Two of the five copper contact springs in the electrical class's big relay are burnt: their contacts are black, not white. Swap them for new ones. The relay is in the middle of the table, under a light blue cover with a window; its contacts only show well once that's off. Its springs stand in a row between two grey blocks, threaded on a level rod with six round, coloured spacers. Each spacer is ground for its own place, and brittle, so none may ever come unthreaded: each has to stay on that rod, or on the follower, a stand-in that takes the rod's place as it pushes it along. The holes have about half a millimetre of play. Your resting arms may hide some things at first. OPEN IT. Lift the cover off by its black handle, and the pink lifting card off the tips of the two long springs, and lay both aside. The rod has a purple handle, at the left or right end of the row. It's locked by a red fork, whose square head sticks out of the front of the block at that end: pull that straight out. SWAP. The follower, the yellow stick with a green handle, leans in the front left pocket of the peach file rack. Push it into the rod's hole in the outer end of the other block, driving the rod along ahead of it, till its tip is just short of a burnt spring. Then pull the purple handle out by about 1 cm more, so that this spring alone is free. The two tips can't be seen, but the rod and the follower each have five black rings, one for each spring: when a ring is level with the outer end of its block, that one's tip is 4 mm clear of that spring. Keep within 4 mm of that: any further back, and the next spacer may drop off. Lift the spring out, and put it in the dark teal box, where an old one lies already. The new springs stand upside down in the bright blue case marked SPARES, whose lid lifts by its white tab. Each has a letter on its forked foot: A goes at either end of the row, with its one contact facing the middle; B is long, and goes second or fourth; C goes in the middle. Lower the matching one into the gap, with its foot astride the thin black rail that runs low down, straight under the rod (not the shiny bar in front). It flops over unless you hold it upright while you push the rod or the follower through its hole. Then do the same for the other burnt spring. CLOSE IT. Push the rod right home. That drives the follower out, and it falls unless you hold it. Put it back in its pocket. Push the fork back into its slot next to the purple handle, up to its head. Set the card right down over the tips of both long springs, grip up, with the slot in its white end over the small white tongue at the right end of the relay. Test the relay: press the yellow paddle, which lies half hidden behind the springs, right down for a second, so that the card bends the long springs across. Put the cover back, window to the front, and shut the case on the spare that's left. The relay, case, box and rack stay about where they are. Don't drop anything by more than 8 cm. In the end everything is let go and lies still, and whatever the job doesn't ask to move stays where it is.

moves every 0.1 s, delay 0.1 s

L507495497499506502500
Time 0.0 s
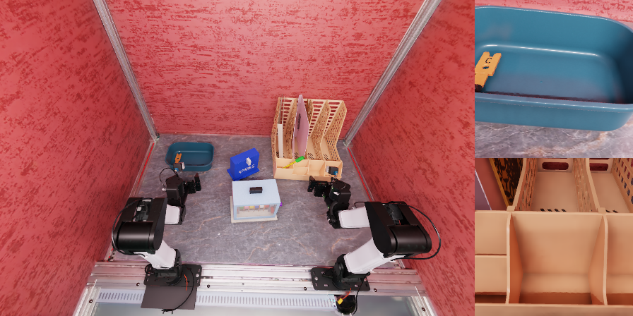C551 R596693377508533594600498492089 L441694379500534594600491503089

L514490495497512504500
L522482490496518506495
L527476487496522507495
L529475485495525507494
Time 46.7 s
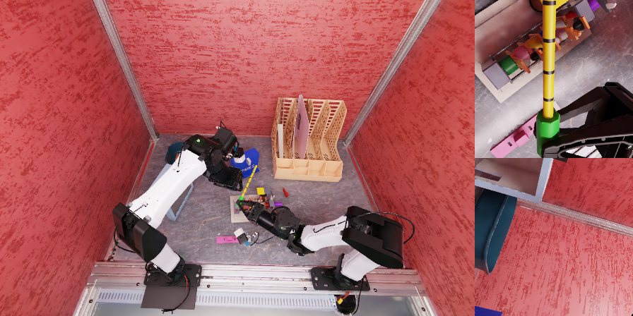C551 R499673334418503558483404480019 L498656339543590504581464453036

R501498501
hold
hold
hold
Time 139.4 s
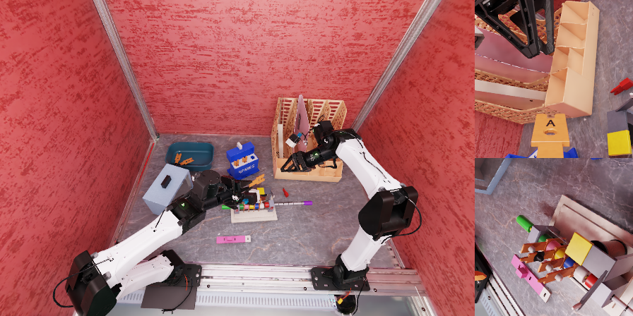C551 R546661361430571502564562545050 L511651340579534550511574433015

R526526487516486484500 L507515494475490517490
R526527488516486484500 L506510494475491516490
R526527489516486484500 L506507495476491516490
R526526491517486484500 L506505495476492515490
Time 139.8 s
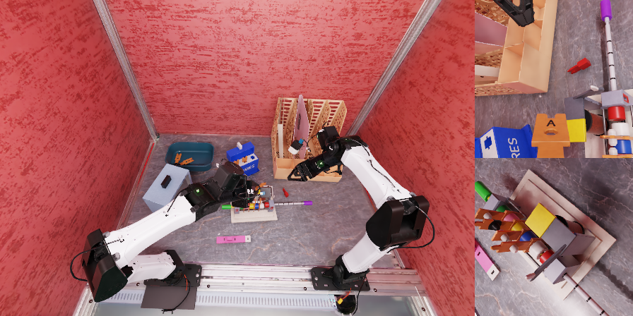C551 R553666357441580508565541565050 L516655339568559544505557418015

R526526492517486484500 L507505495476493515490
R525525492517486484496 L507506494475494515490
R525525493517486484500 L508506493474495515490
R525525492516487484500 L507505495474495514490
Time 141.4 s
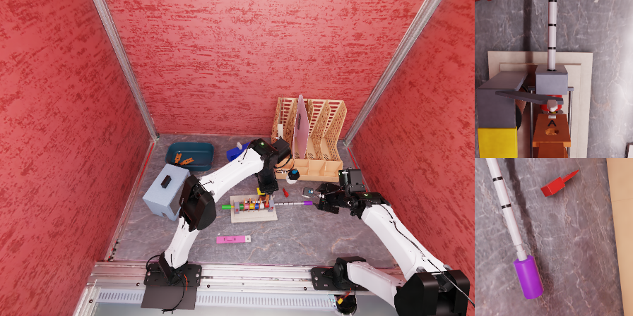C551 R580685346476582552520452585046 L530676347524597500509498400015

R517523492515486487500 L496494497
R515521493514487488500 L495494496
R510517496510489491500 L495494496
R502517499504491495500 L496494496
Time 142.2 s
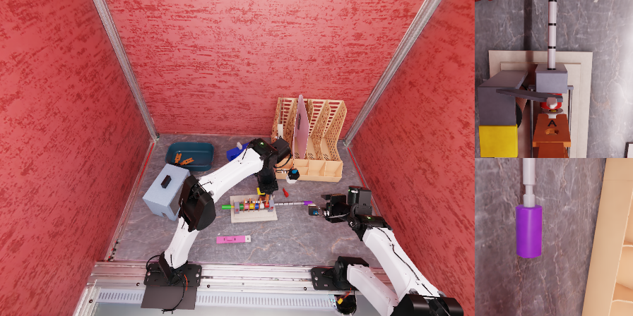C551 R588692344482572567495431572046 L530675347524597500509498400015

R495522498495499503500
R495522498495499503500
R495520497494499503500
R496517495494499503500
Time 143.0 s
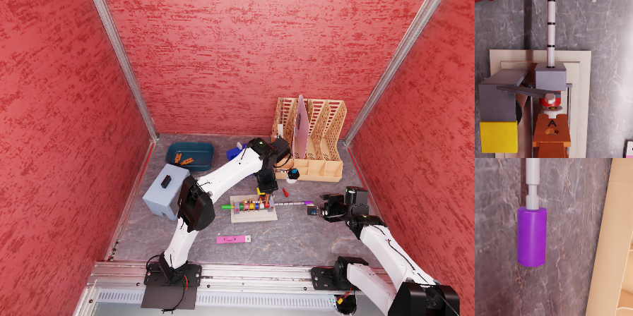C551 R588695346482572567494431572046 L530674346524597500508498400015

R496513493495500503500
R497509495496500503500
R498505497498500502500
R499502498
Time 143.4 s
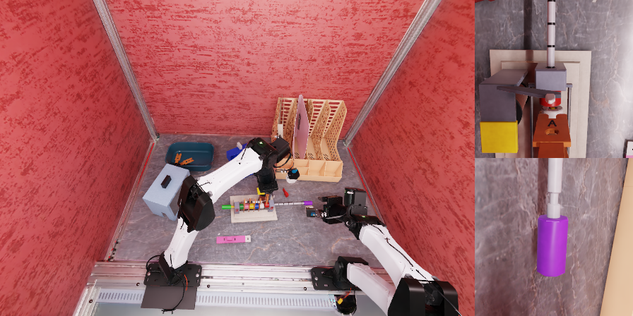C551 R587698345480574564494434575046 L530674346524597501508499400015

R499501498
hold
hold
hold
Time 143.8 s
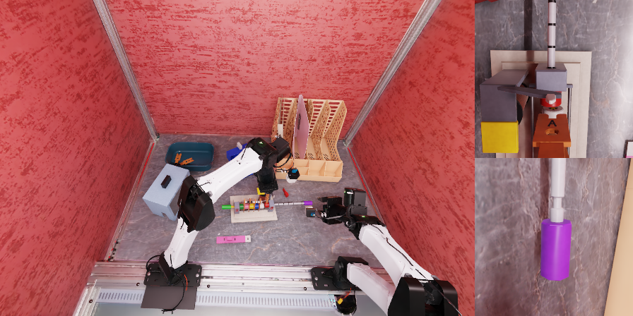C551 R587698345479574564495434575046 L530674347525597501508499400015

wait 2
R496503504500502500500 L498507500501500500490
R491507508501504499500 L497513500
R486511512501504499495 L496512499
R487511514502504498495 L498504500
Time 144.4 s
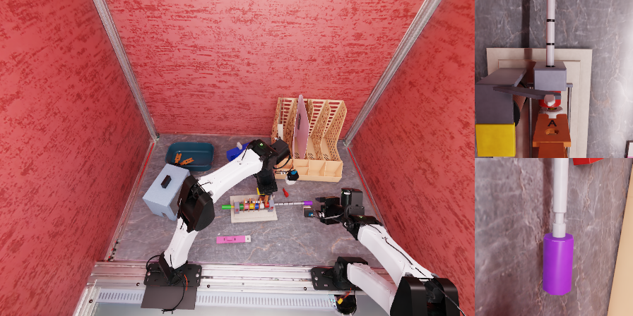C551 R584700345478575563495435576045 L529677346523597500508498400015

R494506514503504498500 L501495501503501497490
R498503516504504498500 L500494500503501497490
R499503516504504499500 L499494499502501498490
R498505514503503499500 L498494499
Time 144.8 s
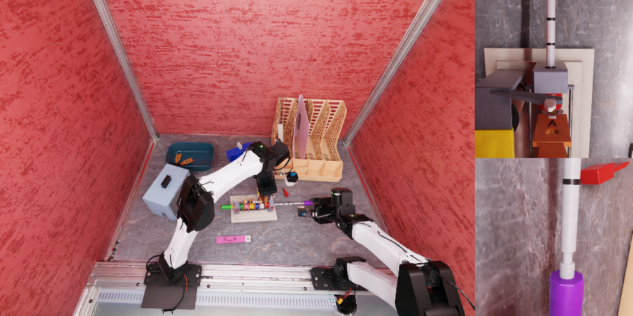C551 R580703347479575563496435576042 L529678346523597500508498400015

R499502511503502499500 L499495499
R500502510503501498492 L499498499
R499503509503501498492
R498506508501500498500
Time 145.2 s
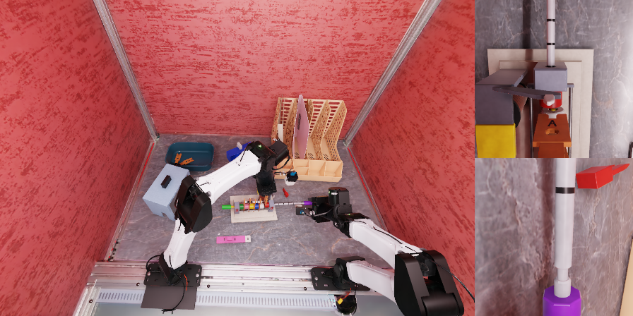C551 R579705349479575563497435576036 L529676346525597501507500400015

R498506508
R500504508
R500500508
R501498507
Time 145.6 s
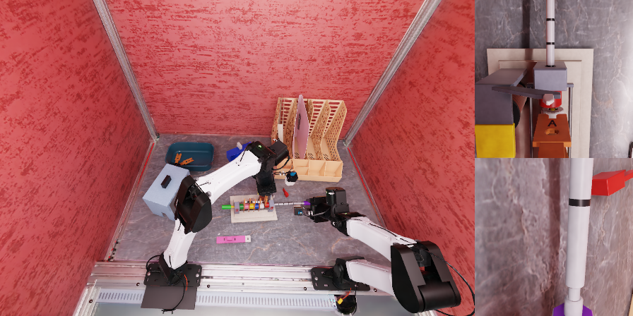C551 R578707350478575562496436577034 L529677346525597501507500400015

R501499505
R502499505
R502500504
R502500504
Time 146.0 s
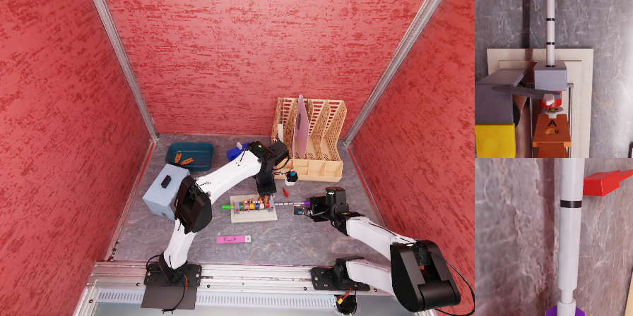C551 R578707350479575563496435576034 L529677346525597501507500400016

R501499503
R501499502
hold
hold
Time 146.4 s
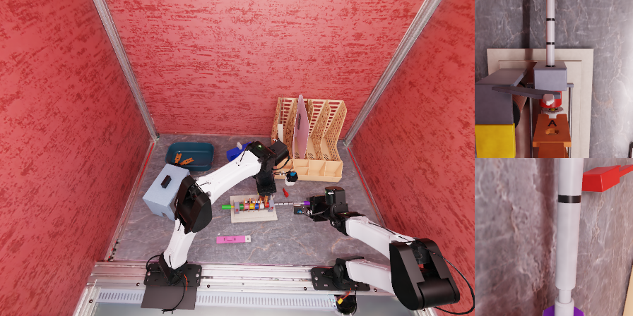C551 R579707351480575564496435576034 L529677346525597501507500400016

L501503501
L501506502501500500490
L502507503
L502509503
L502506504
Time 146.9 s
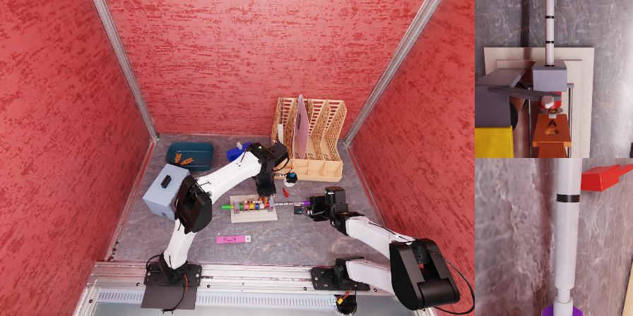C551 R579707351480575564496434575034 L529679346524597501507500400015

L502507503
L501506502
L501506502
L501504502
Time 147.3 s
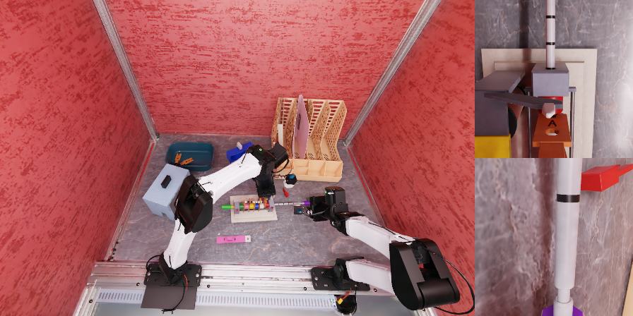C551 R579707351480575564496434575034 L529682346524597501507499400015

L501504502
L501503502
L501502502
L501502502
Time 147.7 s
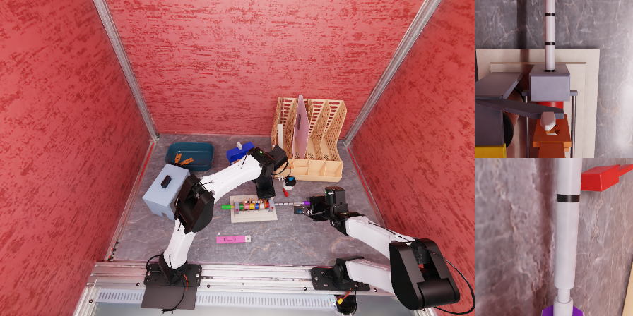C551 R579707351480575564496434575034 L529685346523597501507499400015

L501502502
L501501502
L501501502
L501502502
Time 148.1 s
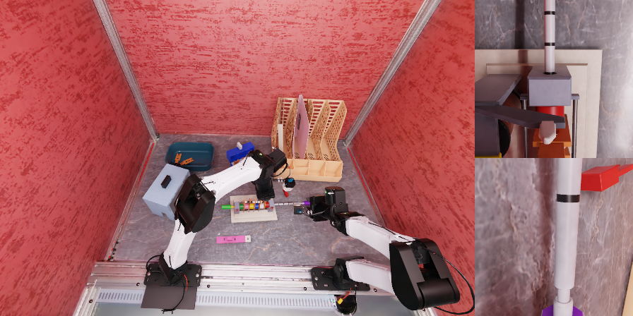C551 R579707351480575564496434575034 L529687346523597501507499400015

L501501502
L501501502
L501501502
L500502501
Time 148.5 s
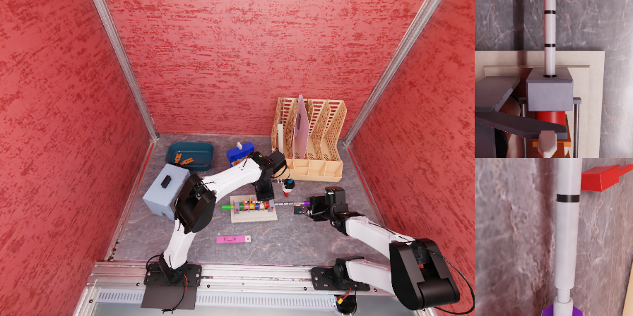C551 R579707351480575564496434575034 L529690347523597501507500400015

L500503500
L499503500
L499503499
hold
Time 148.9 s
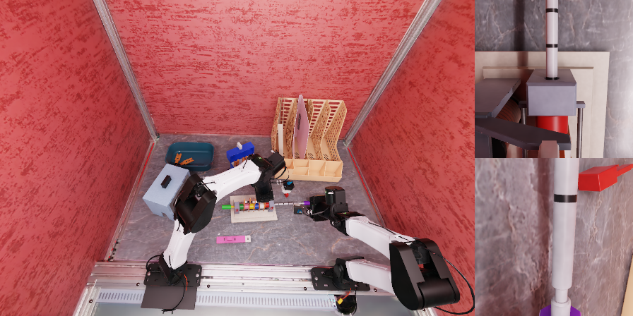C551 R579707351480574564496434575034 L529692347524597502507500400015

hold
hold
hold
R499500500500499500481
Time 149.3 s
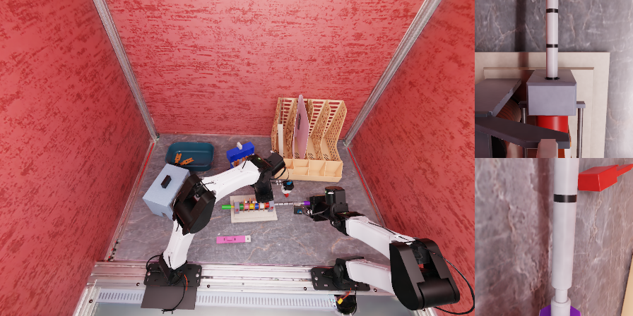C551 R579707351480574564496434575034 L529692347525597503507501400015

R499500500500499500481
R499500500500499500490
hold
hold
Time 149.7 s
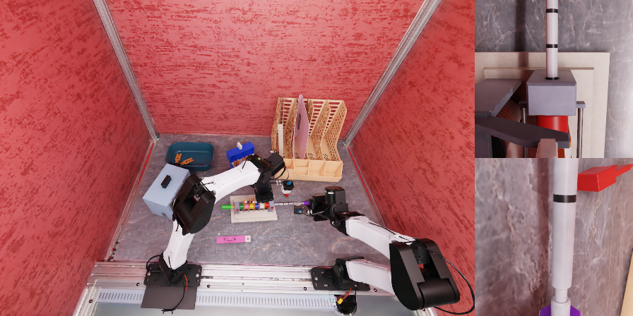C551 R579707351480574564496434575018 L529692347525597503507501400015

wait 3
R498498499
R497495499500501501500
R497494499
R494494499
R491495499
R490495499
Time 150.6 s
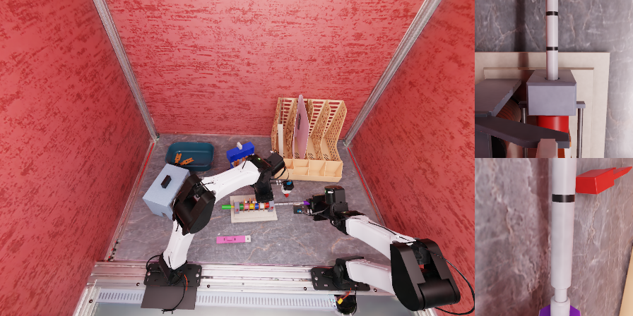C551 R577706351480575563495435576018 L529692346525597503507501400015

R491496500
R492497500
R490497500
R488496501
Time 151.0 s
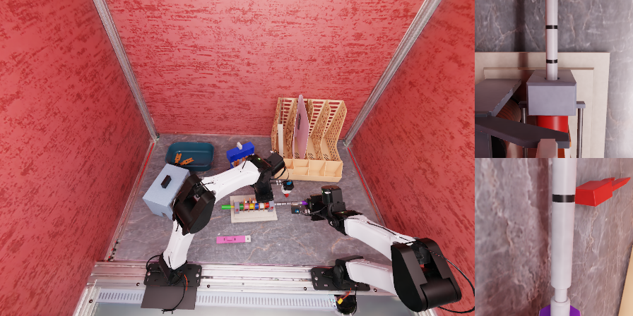C551 R576706351481575563495435576018 L529692346525597503507501400015

R486495501
R486495502
R488496502502501502500
R489495503502502502500
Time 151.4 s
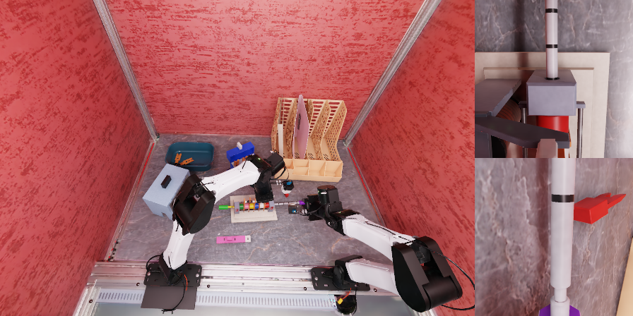C551 R573706351480575563494435575018 L529692346525597503507501400015

R490494504502502502500
R492495504502502502500
R491494505503502502500
R490494505503503502500
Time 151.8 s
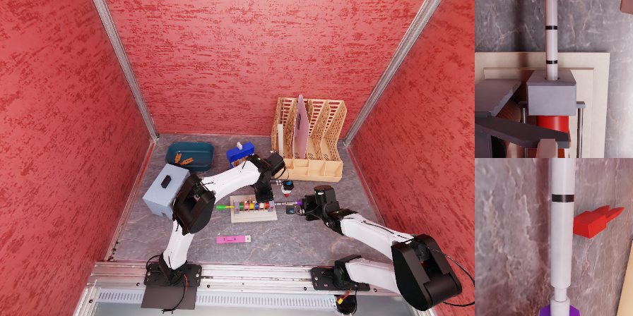C551 R570706351480575563494435576018 L529692346525597503507501400015

R489493505503502502500
R489493505503502503500
R489493505503503503500
R489493505503503503500
